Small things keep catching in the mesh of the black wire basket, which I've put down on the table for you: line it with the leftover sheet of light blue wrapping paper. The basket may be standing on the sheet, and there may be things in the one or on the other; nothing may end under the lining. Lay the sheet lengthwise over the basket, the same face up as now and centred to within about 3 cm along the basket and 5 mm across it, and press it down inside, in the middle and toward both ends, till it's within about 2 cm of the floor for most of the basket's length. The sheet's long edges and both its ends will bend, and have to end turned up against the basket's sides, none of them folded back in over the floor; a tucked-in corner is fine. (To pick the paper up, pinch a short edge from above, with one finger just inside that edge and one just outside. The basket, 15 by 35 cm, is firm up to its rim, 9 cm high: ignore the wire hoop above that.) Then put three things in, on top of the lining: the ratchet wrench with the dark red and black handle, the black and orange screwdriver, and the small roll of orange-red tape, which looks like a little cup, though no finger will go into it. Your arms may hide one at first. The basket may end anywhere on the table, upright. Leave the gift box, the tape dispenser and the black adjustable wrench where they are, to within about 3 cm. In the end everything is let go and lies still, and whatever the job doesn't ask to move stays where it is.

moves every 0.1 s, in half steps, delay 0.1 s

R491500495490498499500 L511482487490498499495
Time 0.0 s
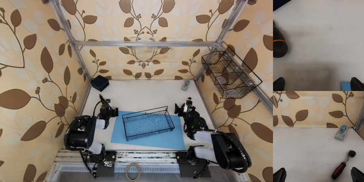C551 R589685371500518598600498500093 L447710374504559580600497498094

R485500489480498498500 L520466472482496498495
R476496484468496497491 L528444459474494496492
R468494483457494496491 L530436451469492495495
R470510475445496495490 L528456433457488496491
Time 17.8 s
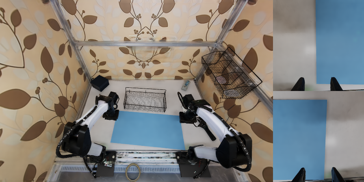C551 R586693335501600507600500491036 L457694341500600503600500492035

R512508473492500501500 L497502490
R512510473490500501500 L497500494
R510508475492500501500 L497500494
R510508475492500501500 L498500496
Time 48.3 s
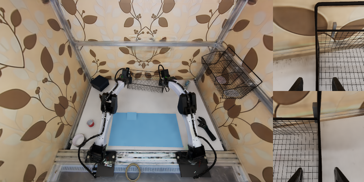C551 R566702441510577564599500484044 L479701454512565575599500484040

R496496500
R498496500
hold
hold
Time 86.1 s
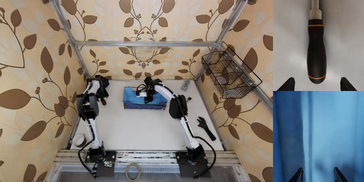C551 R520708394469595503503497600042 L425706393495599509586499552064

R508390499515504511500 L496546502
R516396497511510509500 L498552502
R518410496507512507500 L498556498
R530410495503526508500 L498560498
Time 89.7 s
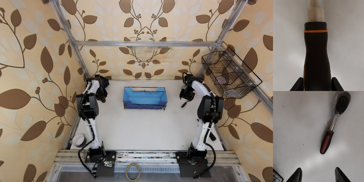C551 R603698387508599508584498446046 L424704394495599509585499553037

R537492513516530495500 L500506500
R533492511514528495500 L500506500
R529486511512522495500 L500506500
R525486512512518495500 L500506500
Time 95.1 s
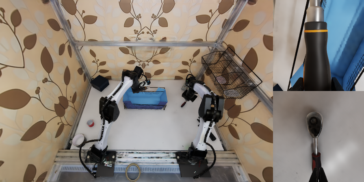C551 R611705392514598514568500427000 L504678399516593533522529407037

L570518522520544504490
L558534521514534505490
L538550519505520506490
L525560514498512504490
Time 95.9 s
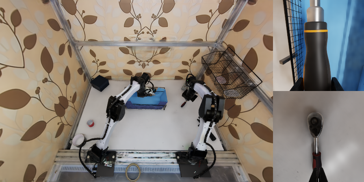C551 R611705392514598514569501427000 L513698400514596526499526403037

L511544509
L509538507498502500490
L511532507500502500490
L509532507498502500490
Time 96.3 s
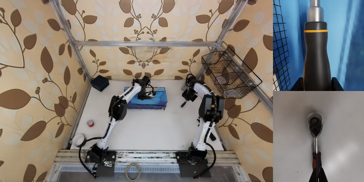C551 R611705392514598514569501427000 L514706400512597522498522403037

L509534507
L509520507
L509508507
L509502509504502498490
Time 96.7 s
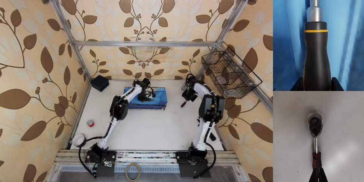C551 R611705392514598514569501427000 L514712400510598519498519402037

L509508507
L506514503500502500490
L506516503
L506522503
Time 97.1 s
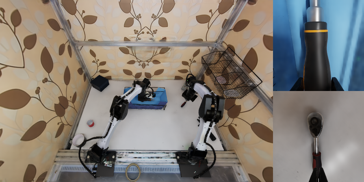C551 R611705392514598514569501427000 L514713400510598520498520402037

L506522503
L506520501
L504520500
L504520500
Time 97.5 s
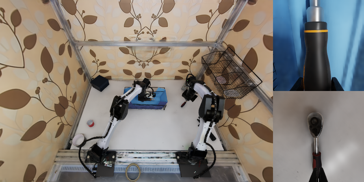C551 R611705392514598514569501427000 L514713401511597520498521402037

L504520498
L504520498
L504520498
L502518496
L500518496
L500516498
L500516498
L500516498
L500516498
L500516498
L500516498
L500516498
L500516498
L500516498
R500500500500500500540 L500516498496500502515
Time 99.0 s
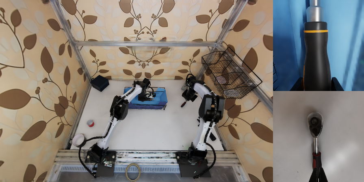C551 R611705392514598514569501427000 L514713401511597521497521402037

R500500500500500500540 L500516498496500502515
R500500500500500500535 L498514496496500500512
R500500500500500500511 L498494496
R496522500500500500506 L500464496502500498500
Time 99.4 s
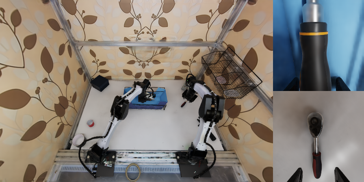C551 R611705392514598514569501427050 L514716401510597520497521402051

R492544503500498500500 L501434494506500495500
R492546501 L499434494506500495500
R494546501 L500406496509500493500
R494544505 L498376496515500489500
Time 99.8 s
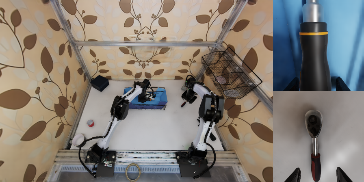C551 R611708391514598514569501427050 L514716401510597520497521402051

R494552503 L500348496519500486500
R494546501 L500350496519500486500
R494540501 L504364500517500488500
R494544501 L493364493515498489500
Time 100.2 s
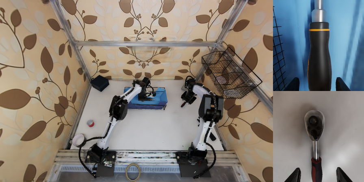C551 R611711392514598515569502427050 L515707401513596524498525403051

R494554501 L483356485515498489500
R494552497 L480352484515498489500
R494538499 L485360487515498489500
R494522501 L472366480511494491500
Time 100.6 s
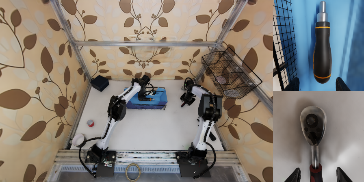C551 R611716391514598514569501427050 L514698400515595527498528404051

R496516500 L455374472505492493500
R494516499 L438368463501488494500
R494516497 L426360456499486494500
R493516495496498500483 L442378461499488494505
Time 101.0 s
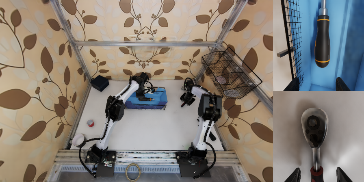C551 R611716392514598515569502427050 L508691398513596526501526403051

R495516494496498500483 L440396453494488497505
R496512496496498500491 L435410446490488499500
R498506498498500500467 L422414439486486501500
R498500500500500500467 L414410435484484501500
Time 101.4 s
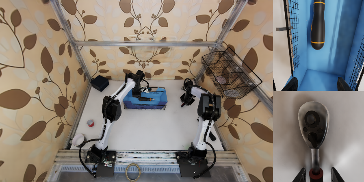C551 R611718392514598514569501428019 L500687394509598519505519402055

R500498500500500500482 L409416430488484501500
R500498498500500500482 L411428426490486499500
R500498498500500500482 L411436424494486497505
L418434433499486494505
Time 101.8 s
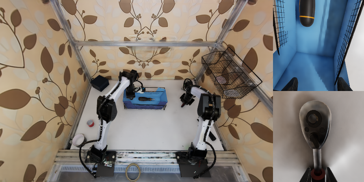C551 R611718392514598514569501428019 L486685386504599510512509401058

R500486498 L420438441503488494500
R500474498 L422448439501488494500
R500452498 L424458441501490494500
R500430502 L427462446505490493500
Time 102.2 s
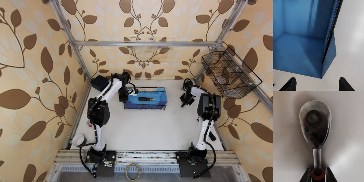C551 R611718391514598513569500428019 L473685378503600506520505402060

R500414504 L429464450507490493500
R501402512508500499490 L431466450508490495500
R501416514510500497490 L431468452508490495506
R501428512510500497490 L431472452508490495506
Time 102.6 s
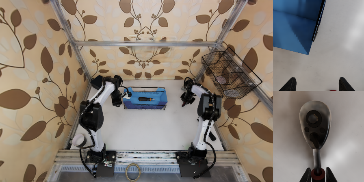C551 R611712391513599510569498428019 L461688371502600504526503404063

R501442510510500499490 L431474452508490495500
R503450512512500499490 L431476452508492497500
R505450516514500497490 L433478452508492497500
R506450518514500497490 L433480452508492497500
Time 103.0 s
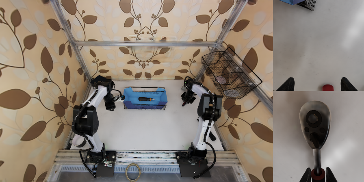C551 R610711390513599509569497428019 L448691364501600503533502405065

R504454518514500499490 L433480452506492497500
R503468514510500499490 L434480454506492497500
R503486506 L434482454506494499506
L435484452506494499506
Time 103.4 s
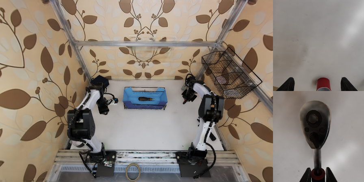C551 R610704392514598515569501428019 L436694358501600501539500408068

R502506498 L435486450506494499500
R502506500 L433486452506494499500
R502506500 L433488452504494502500
R502506500 L438488453504494502500
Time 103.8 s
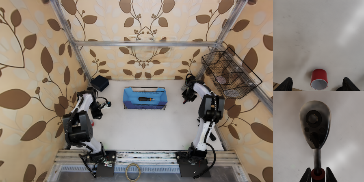C551 R610704392514598514569501428019 L424698351502600499545499411071

R502506500 L461480465506498501500
R502506500 L463478469506498503500
R500506500 L465476473506500503500
R500506500 L463478469504496504500
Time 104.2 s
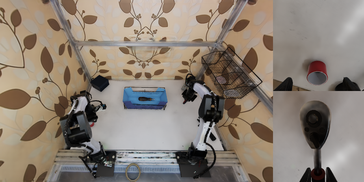C551 R610704392514598514569501428019 L417700347502600499548498412071

R500506500 L471478470
R500506500 L480478474502500504505
R500506500 L482476476502500504505
R500504500 L482474478
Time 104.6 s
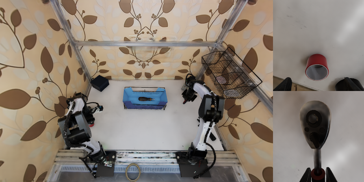C551 R610704392514598514569501428019 L412702344501600499549498413076

R500504500 L484476477
R498504500 L486476477502498502500
R498504500 L488478477
R500504500 L488478477
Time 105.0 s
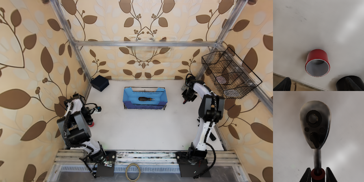C551 R610704392514598514570501428019 L409702343501600499550499414076

R500504500 L494478480
R500504500 L499476484
L501474486
L503474486
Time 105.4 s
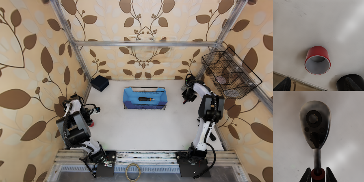C551 R610705391514598514570500428019 L408702342501600499550499413076

L503474486
L503474486
L503474486
L503478488
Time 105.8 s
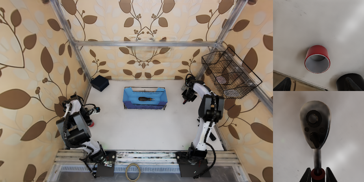C551 R610705391514598514570500428019 L408701341501600500550500414076

L503488494
L502494498
hold
L498498504
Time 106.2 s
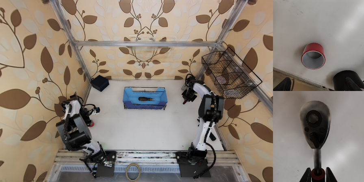C551 R610705391514598514570500428019 L409700340501600499550499414076

L497498506
L497498506
L497498506
L498498504
hold
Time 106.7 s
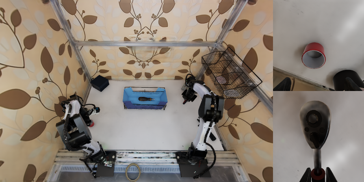C551 R610705392514598514570500428019 L409699340501600499550499414076

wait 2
R488490499498490500490 L497522508
R478480500496480500490 L493542515
R464464497494466501490 L493564515
R447454495492454503490 L499586506
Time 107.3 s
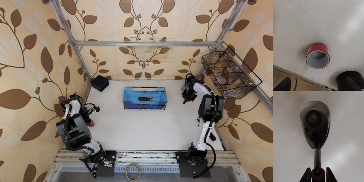C551 R609703392513598515573500432019 L407702342499600502550502414076

R437452490488446503490 L502584500
R436448484486442503490 L500572502
R438448481486442503490 L500560504
R440452477484440503490 L500558502
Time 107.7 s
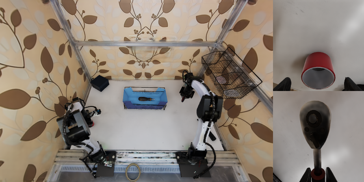C551 R601695394508598515589500453019 L407711342500600501550501414076

R440454475484440503490 L504546498
R440456475482440502490 L504532496
R439460473482440502490 L506522495
R439460473480440502490 L507520491
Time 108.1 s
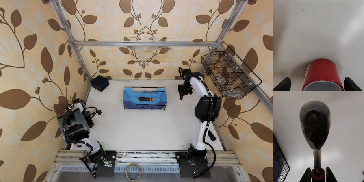C551 R592686394504599514598499480019 L407715343499600502550502414076

R441460471486442501490 L509520489494500499489
R441460471492442503490 L509520487494500497489
R441462469496442502490 L507518487494498497460
R441458473502442502490 L505512491496498498465
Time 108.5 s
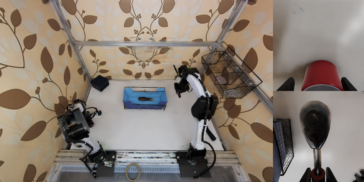C551 R584681393500599513600499508019 L407717342500600500550500414048

R438454479506442503490 L504506498498498500482
R436452484510442503490 L502504498498498500483
R432452484510442505490 L502504496498500500483
R432458484511440507490 L502504498
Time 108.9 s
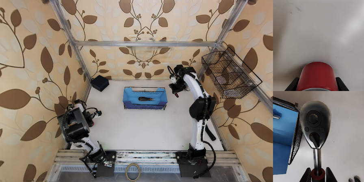C551 R575678393496599514594499534019 L407717342500600500551500414048

R428464482509440507490 L502492496
R428472482507440507490 L502480496
R424474485507440509490 L502458496
R424482485507440509490 L502436496
